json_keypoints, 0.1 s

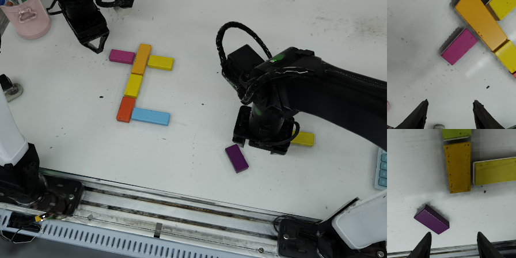R 166 -139 62, -3 -4 -100, -11 -99 4, 54. L 347 262 90, -1 1 -100, -73 -68 0, 54. Camera -131 -61 720, 43 8 -90, 18 -98 0
{"right": {"points": [168.8, -133.9, 182.1, 169.7, -101.9, 60.7, 161.6, -175.4, 63.8]}, "left": {"points": [347.6, 260.9, 210.5, 319.6, 236.6, 90.5, 374.1, 287.0, 90.5]}}

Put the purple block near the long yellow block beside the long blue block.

{"right": {"points": [161.8, -117.8, 187.0, 155.0, -82.4, 66.7, 166.7, -155.7, 67.3]}, "left": {"points": [347.5, 261.0, 210.6, 319.5, 236.8, 90.6, 373.9, 287.1, 90.6]}}
